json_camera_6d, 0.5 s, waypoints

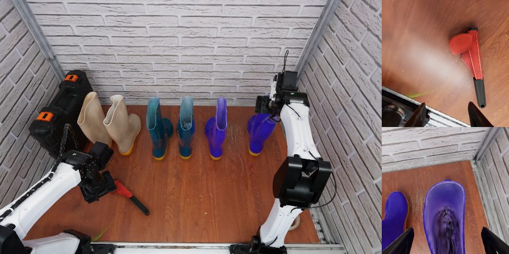R 320 -77 877, 10 0 100, 99 14 -10, 85. L -318 247 793, -4 60 80, 83 -43 36, 51. Camera 892, 1 -62 -78
{"right": {"position": [0.320, -0.077, 0.877], "rotation": [0.135, -0.991, -0.012, 0.986, 0.136, -0.099], "gripper": 0.085}, "left": {"position": [-0.318, 0.247, 0.793], "rotation": [-0.561, -0.674, 0.481, 0.827, -0.430, 0.362], "gripper": 0.051}}

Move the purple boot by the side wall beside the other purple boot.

{"right": {"position": [0.320, -0.075, 0.887], "rotation": [0.138, -0.990, -0.012, 0.986, 0.138, -0.094], "gripper": 0.026}, "left": {"position": [-0.318, 0.247, 0.793], "rotation": [-0.561, -0.674, 0.481, 0.827, -0.431, 0.361], "gripper": 0.052}}
